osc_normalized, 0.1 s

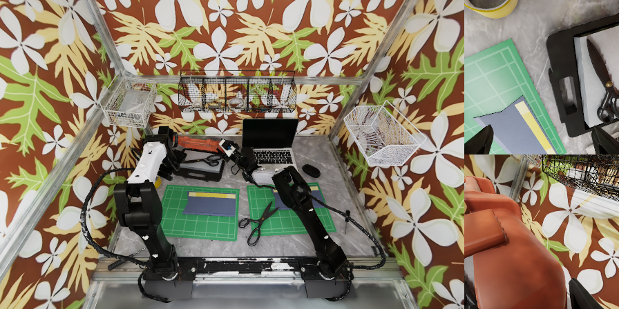R 542 127 147, 66 75 10, 67 -64 38, 49. L 380 321 150, 18 -2 -98, 89 -42 18, 94. Camera -115 68 878, 63 -1 -78, 0 -100 1

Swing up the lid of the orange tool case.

[0.000, 0.003, -0.002, 0.000, 0.000, 0.000, -0.03, 0.000, 0.000, 0.000, 0.000, 0.000, 0.000, -1.00]
